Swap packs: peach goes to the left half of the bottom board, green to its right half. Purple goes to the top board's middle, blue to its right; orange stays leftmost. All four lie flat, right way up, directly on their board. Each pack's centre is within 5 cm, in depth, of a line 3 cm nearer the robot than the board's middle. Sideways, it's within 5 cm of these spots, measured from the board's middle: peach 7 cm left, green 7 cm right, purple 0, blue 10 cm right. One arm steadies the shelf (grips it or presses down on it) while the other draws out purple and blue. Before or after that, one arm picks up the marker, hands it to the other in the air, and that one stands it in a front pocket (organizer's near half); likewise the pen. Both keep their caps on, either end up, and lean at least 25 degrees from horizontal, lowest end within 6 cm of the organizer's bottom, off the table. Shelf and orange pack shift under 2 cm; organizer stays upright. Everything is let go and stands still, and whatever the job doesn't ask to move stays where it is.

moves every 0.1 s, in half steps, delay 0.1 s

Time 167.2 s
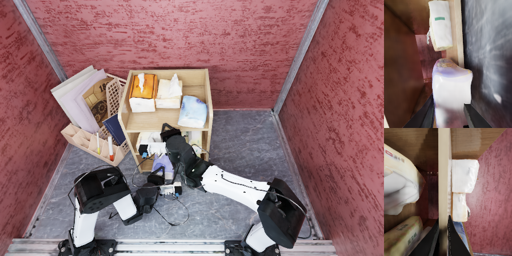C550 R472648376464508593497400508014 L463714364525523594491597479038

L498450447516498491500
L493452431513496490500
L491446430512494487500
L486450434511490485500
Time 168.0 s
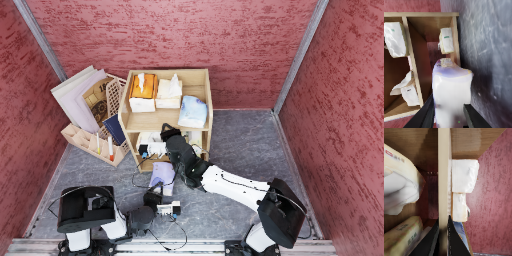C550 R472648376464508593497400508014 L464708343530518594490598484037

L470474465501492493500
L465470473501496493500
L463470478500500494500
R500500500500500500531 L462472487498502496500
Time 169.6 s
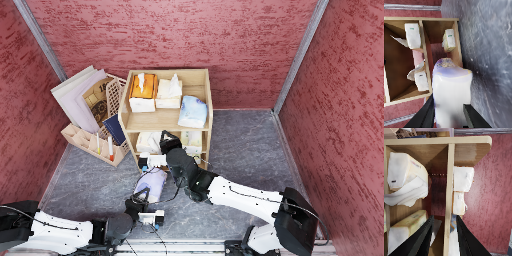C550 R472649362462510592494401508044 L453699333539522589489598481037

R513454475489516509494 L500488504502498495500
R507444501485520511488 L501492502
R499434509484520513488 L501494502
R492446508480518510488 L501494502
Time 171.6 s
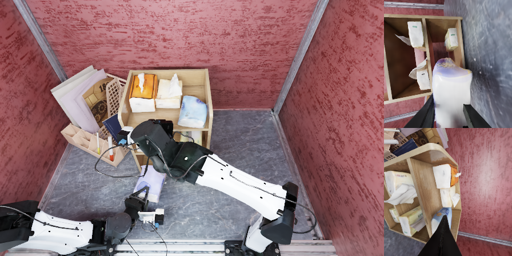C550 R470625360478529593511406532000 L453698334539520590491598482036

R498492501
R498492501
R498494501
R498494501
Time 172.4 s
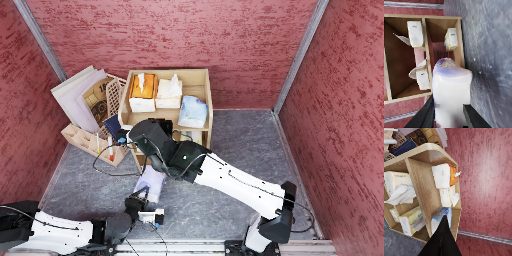C550 R469624360479529593513406532000 L453698334538520590491598482036

hold
R499500529499500507500
R500500558495502515500
R497500555495500515500
R496498569495500519500
R490494569494496522500
R486490581492496527500
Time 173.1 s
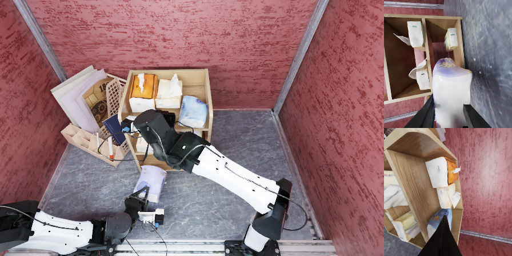C550 R471625369482531593518408534000 L453698334538520590491598482036

R491494593494496526500
R488500591493494525500
R484502582493492520500
R482500581495492515500
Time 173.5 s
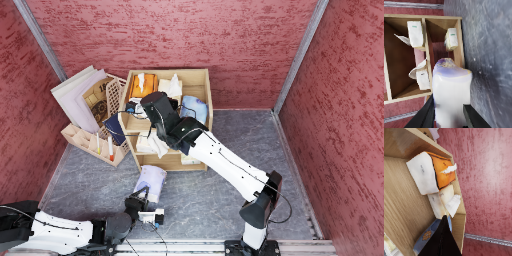C550 R471625384481533593528411537000 L453698334538520590491598482036

R482502583496492512500
R487508573497492508500
R490514576495492504500
R491516577496492502500
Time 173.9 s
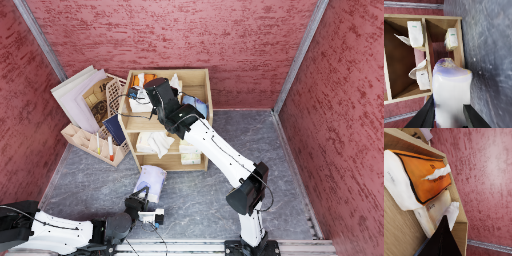C550 R470625397480532592533413537000 L453698334538520590491598482036

R492514564496492500500
R496518554497492497500
R495518545496490495500
R495512530497490497500
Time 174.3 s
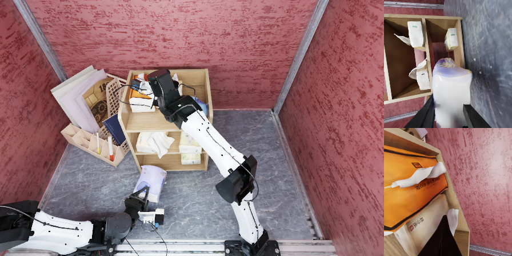C550 R470626408480533592535414538000 L453698334538520590491598482036

R497510519497492497500
R499526507493492494500
R497534503493494494500
R497546503491494495500
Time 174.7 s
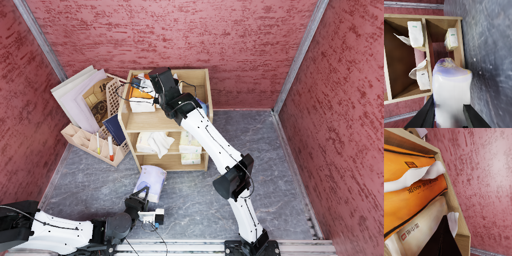C550 R469627410479534592534415539000 L453698334538520590491598482036

R498548505491494495500
R501526502496494500500
R502516499496494502500
R503520497496494500500
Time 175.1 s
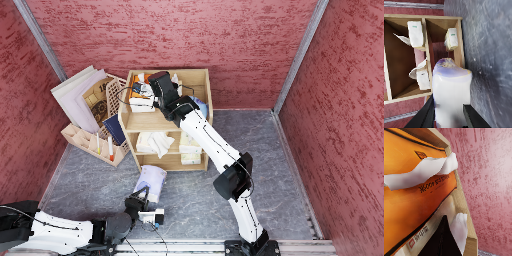C550 R469633411479537591532415542000 L453698334538520590491598482036

R503526497493494499500
R504532498490494498500
R502538499490494498500
R501544497488494496500
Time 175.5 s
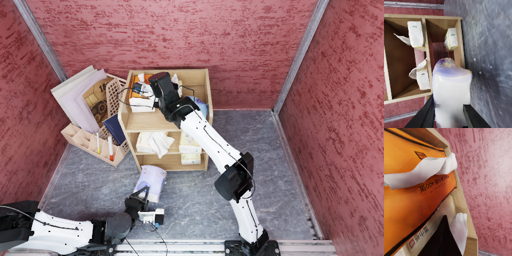C550 R469633411479536591533415541000 L453698334538520590491598482036

R503544497488494496500
R504544498488494496500
R502544499487494495500
R502544499487494495500
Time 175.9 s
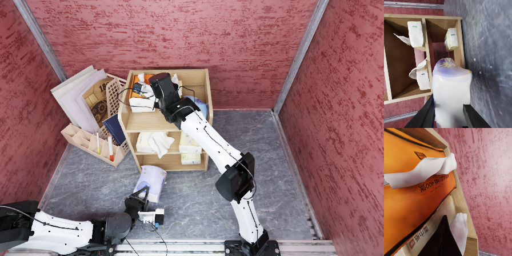C550 R469633411479535591533415540000 L453698334538520590491598482036

R504544498487494495500
R504544498487494495500
R502544499487496495500
R504542498486498493500
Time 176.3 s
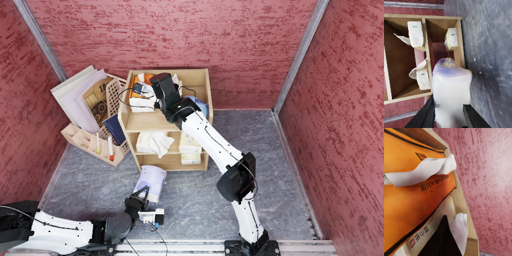C550 R469633411477534591534415541000 L453698334538520590491598482036

R504542498486500493500
R504542498488500492500
R503538501489500494500
R503534501491500493500
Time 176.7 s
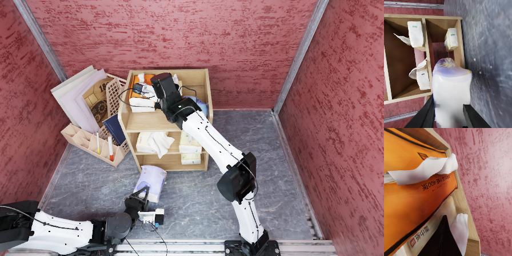C550 R469634411476536590534416542000 L453698334538520590491598482036

R503530501491500493500
R503528501492502492500
R503526501492502492500
R503524501493502494500
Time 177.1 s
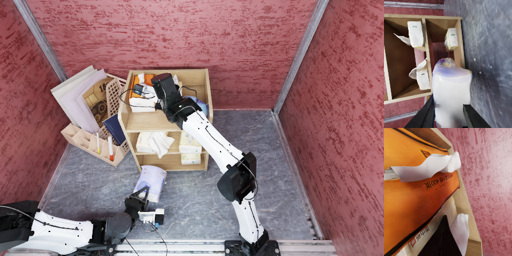C550 R469635411475537590533416544000 L453698334538520590491598482036

R503524501495502493500
R503522501495502493500
R503522501495502493500
R503522501495502493500
R503522501495502493500
R503522501495502493500
R503522501495502493500
R503522501495502493500
R503524501495502493500
R500522485491502493500
R498522468488502492500
R497522451483502490500
R500522437480502489500
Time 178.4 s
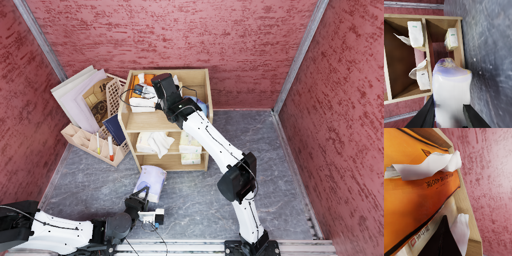C550 R469635410475538589533417544000 L453698334538520590491598482036

R494522422481500484500
R488522414482496483500
R487520410486494482500
R485520411490492480500
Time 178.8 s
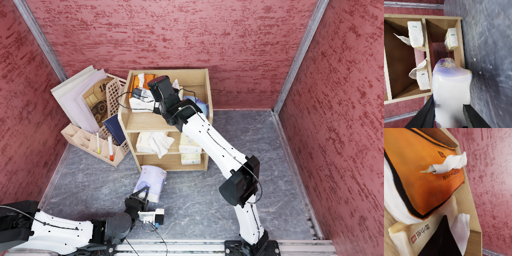C550 R470635402478544587531418549000 L453698334538520590491598482036

R486520413491490478500
R484520414493490477500
R483518416495488476500
R482518414495488476500
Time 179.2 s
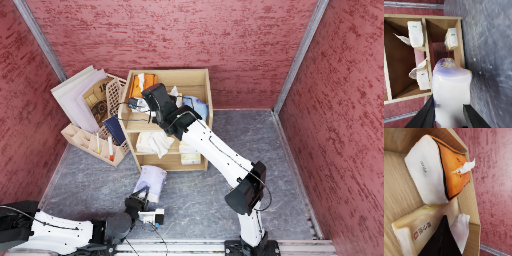C550 R469635391479547586525418551000 L453698334538520590491598482036

R482516414495486476500
R484516414495486476500
R485516417495486476500
R487516421495486478500
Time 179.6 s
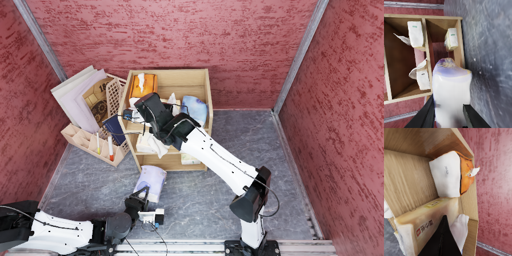C550 R467635380480548585517416552000 L453698334538520590491598482036

R489514442497488482500
R491514458497490486500
R491488473504492490500
R491464478510492494500
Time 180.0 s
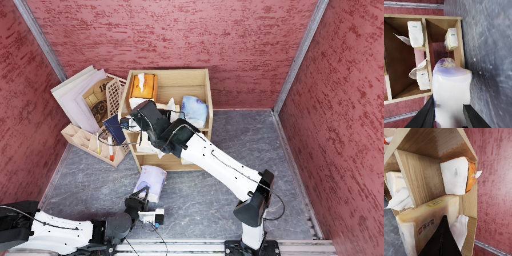C550 R467635374480549585512416552000 L453698334538520590491598482036

R490444480517492495500
R489426483522492500500
R490428487521494504500
R487430490519494509500
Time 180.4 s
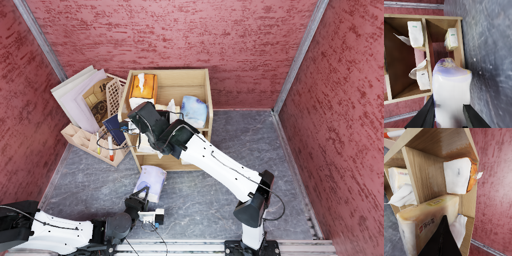C550 R467635373482550585506415552000 L453698334538520590491598482036

R486430493520496511500
R486430493519496514500
R487430495519496514500
R487430495519496516500
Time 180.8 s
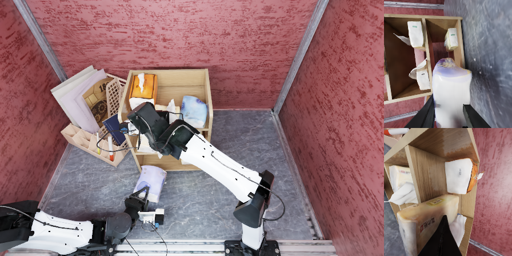C550 R467635372482550585503414552000 L453698334538520590491598482036

R488432496518498517500
R492436501516500517500
R499442507516504517500
R499458509512504514500
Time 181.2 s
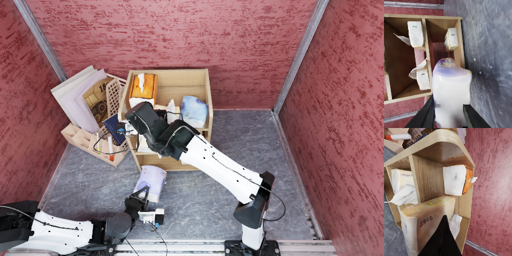C550 R465631371479547586503413549000 L453698334538520590491598482036

R500476506508502510500
R501482502506502508500
R503488501502500506500
R504494498
